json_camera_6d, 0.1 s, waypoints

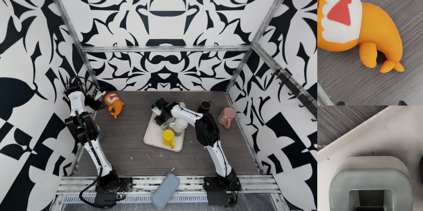R 13 111 996, -25 40 88, 70 -55 45, 59. L -405 -2 944, 29 22 93, 81 46 -37, 54. Camera 885, 1 -63 -78
{"right": {"position": [0.013, 0.111, 0.996], "rotation": [-0.666, -0.733, 0.140, 0.704, -0.554, 0.445], "gripper": 0.059}, "left": {"position": [-0.405, -0.002, 0.944], "rotation": [0.511, -0.858, 0.046, 0.808, 0.461, -0.367], "gripper": 0.054}}

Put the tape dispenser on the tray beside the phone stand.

{"right": {"position": [0.013, 0.115, 0.996], "rotation": [-0.667, -0.732, 0.140, 0.703, -0.555, 0.444], "gripper": 0.019}, "left": {"position": [-0.404, -0.003, 0.944], "rotation": [0.513, -0.857, 0.044, 0.806, 0.463, -0.369], "gripper": 0.053}}
